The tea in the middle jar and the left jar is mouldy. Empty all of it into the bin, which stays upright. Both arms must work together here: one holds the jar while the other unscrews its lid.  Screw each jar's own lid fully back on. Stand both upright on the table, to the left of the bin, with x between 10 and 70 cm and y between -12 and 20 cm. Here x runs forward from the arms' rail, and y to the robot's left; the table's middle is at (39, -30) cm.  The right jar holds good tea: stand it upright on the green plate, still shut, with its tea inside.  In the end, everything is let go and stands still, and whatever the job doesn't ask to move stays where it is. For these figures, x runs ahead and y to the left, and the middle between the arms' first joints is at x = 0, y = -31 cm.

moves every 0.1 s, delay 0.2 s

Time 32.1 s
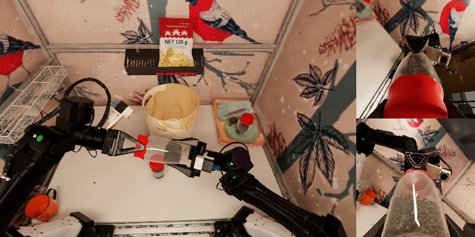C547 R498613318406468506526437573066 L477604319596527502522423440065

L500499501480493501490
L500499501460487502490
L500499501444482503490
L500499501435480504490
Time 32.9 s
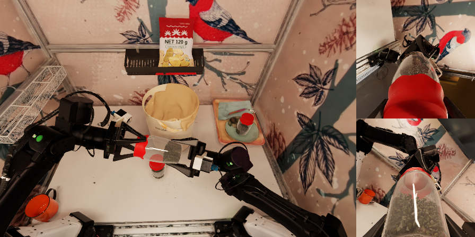C547 R497613319405468508527437573066 L477605320595531504531405506065

R501498499 L501499500446484503490
R501498499 L501499500466490502490
R501498499 L501499500482495501490
R501498499 L501499500491497500490
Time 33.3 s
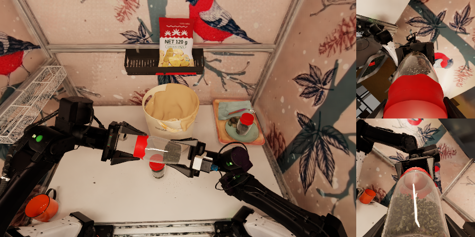C547 R497614319405469507527437573066 L476606320594534502525428565065

R501498499 L501499500494498500490
R501498499 L501499500496499500490
R501498499
R501498499
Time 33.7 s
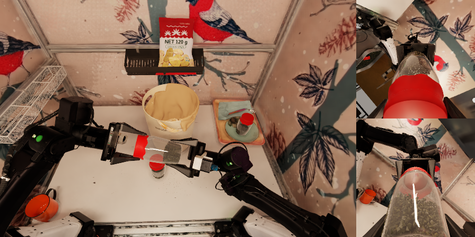C547 R497614319405469507526437573066 L476606320594535501523435572065

R501498499
R501498499 L496498501499501500490
R501498499 L492497501499502500490
R501498499 L482495500501499500490
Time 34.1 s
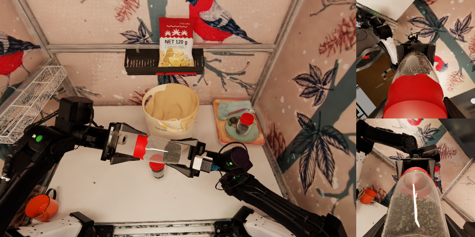C547 R497613318405469507526437573066 L476606320594535501523436573065

L474493499504495499490
R503497504501501499490 L467492496508490499490
R506495510500503498490 L465491495510486499490
R511492523497508496490 L469492493510486499490
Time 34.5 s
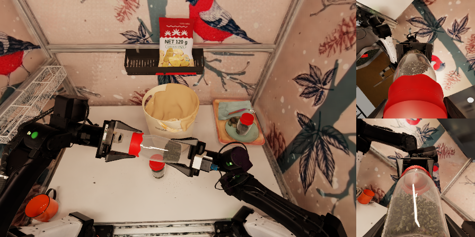C547 R497613319406468508528437573066 L472604321594534504520436575065

R514489535494513495490 L475495493508489500490
R513492535493513494490 L483500495504492500490
R514497537491514493490 L490502498502496501490
R515502541488515491490 L496504497
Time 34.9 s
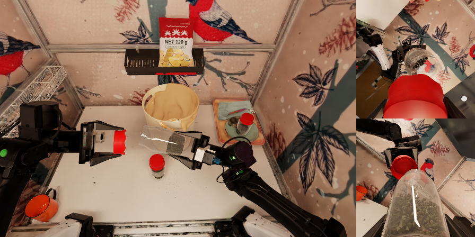C547 R500609325406469515533436570066 L462600319593530523507428569065

R515505541488515491490 L498504498
R516507544487517491490 L498503498
R517511546486518490490 L498503498
R514512540487516491490 L498503498
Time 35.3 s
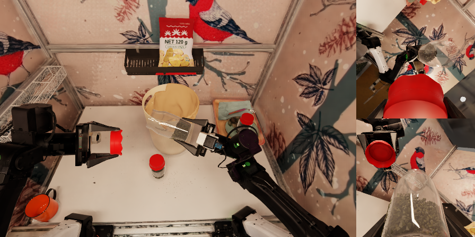C547 R505605335408475529539437567066 L460600319592530525505427568065

R516514541487518490490 L499502498
R518517542487519489490 L500501498
R516515534489516491490 L500500498
R517518535489518490490
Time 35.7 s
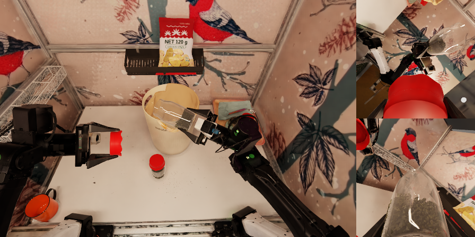C547 R508605346412485545544439566066 L460600319592531525506427568065

R517521535488519488490
R520522539487522486490
R522525540486523485490
R519524536486520482490
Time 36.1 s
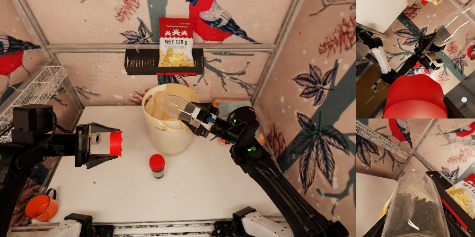C547 R512608356420497560549440563066 L460601319592531525506427568065

R515521534487517480490
R507512530488511477490
R501507526489506475490
R495507520488500473490
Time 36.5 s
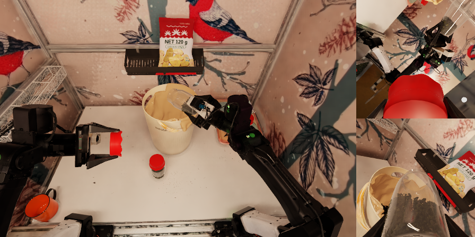C547 R515610369434514573551437559066 L460601319592531525506427568065

R494511514488497472490
R499518505489497478490
R500524500488496477490
R499525498487495476490
